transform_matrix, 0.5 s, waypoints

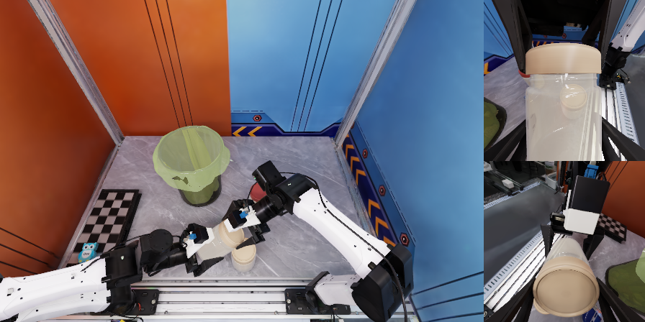R 139 -40 246, -30 76 -57, 86 48 19, 83. L 122 15 191, 36 -85 -39, -93 -36 -7, 83. Camera -117 -61 868, 64 -1 -77, 0 -100 0
right matrix: -0.418 0.859 -0.296 0.139 0.438 0.476 0.763 -0.040 0.796 0.189 -0.575 0.246; gripper: 0.083
left matrix: 0.079 -0.931 0.356 0.122 -0.390 -0.358 -0.848 0.015 0.917 -0.072 -0.392 0.191; gripper: 0.083

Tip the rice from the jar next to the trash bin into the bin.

right matrix: -0.359 0.881 -0.308 0.141 0.446 0.452 0.773 -0.032 0.820 0.140 -0.555 0.246; gripper: 0.074
left matrix: 0.060 -0.927 0.370 0.125 -0.358 -0.366 -0.859 0.012 0.932 -0.081 -0.354 0.199; gripper: 0.074
